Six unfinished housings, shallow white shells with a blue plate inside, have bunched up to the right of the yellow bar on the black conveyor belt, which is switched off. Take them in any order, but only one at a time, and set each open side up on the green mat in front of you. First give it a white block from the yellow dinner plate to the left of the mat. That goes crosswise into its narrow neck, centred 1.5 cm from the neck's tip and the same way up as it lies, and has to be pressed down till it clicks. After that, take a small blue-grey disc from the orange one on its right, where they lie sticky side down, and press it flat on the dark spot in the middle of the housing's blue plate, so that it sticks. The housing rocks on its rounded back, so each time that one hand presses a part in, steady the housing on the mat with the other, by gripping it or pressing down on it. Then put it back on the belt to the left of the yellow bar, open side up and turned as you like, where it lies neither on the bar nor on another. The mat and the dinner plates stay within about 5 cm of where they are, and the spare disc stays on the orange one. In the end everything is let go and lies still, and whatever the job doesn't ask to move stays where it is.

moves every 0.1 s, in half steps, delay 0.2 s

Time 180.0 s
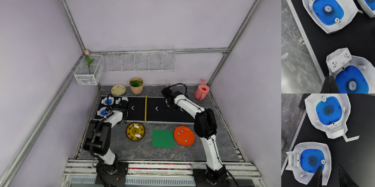C550 R568707386540583538535525410026 L444712363457581539546482587002

R491502500 L491462554529494502498
R494502499 L490460549528492504498
R496502498 L490460544526492503498
L488460543525492504498
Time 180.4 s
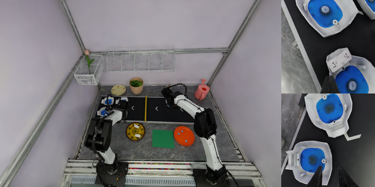C550 R567707386538584539535526410026 L444714365458581541546481587002

L489462542525492504498
L488462539523492503498
L491466534519494503498
L493472526514494503498
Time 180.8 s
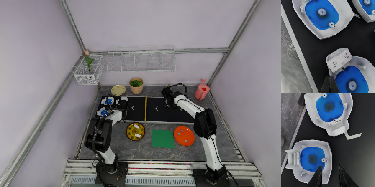C550 R567708386537584538535526410026 L443713367458580543546478586002

L496480516510496503498
L499490506
hold
hold
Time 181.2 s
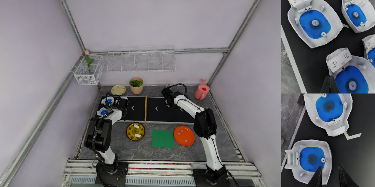C550 R567708386538584538535525410026 L442709371455576548544472585002

hold
L504500497
L504500497
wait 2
R499510506 L500508500501506498498
R498524512 L499516502502508496498
R498534512 L502532501502508496498
R499542511 L500548496499508497498
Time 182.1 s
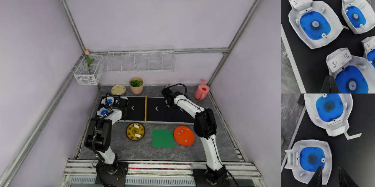C550 R567708386537584538535525410026 L442709371455575548544471585002

R498534508 L500548491496506498498
R500526509 L500546491494504499498
R500522509 L499538493494504499498
R500522509 L499532493494504499498
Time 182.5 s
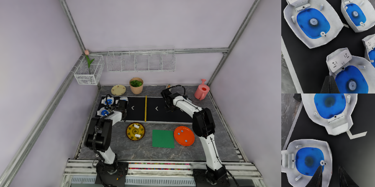C550 R566713387538584538535525410026 L442712371456574551545470584002

R502520505 L499528490492504498498
R501520503 L499528488492504498498
R502516501 L499528488492504498498
R502512501 L499530488492504498498
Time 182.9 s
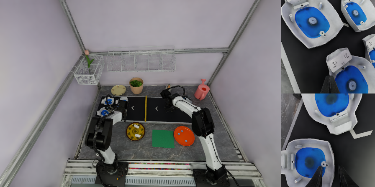C550 R566715388537584539535526410026 L442713372456574551545469584002

R502512501 L499524488492502498519
R502512501 L499514493496502500519
R503512499 L501500498498502499514
R503510499 L501494498
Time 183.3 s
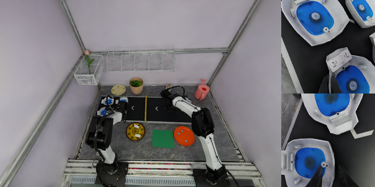C550 R566715388537584539535526410026 L442716371457575549546472584013

R503508499 L500484500501500498500
R502506501 L500474500504500500500
R502502501498502499474 L500440504513500498500
R502498501498502499474 L500406509520500497500
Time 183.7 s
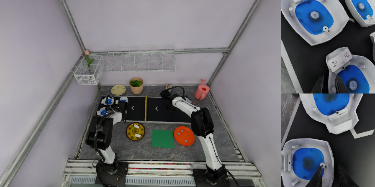C550 R566717388537584538535525410025 L442716371457576549546472584020

R501496503500502500492 L511410497511500492500
R500498500500500500495 L523432483499500490500
R501494498500500500495 L559468454474504481507
R501490498500500500495 L588492425455506474507
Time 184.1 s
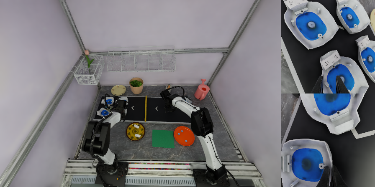C550 R566717389538584539535526410006 L443705371459573554546465582020

R503454495 L630494402441508461508
R502418492 L650492386430506453505
R502396492 L660504384425502450506
R499384493 L659518383422498451500
